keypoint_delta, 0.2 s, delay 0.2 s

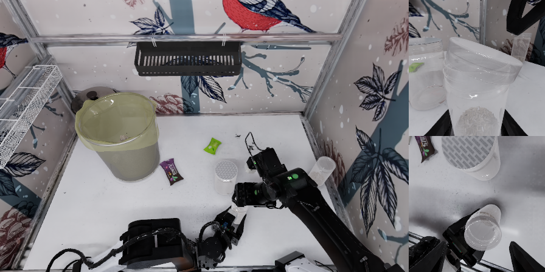R 126 709 335, -34 91 25, 94 32 13, 76. L 110 815 331, 56 1 83, 83 -1 -56, 54. Camera 873, 0 76 65, 100 1 0

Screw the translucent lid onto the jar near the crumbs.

R494511506504509486515506483 L500500500489500507511500493
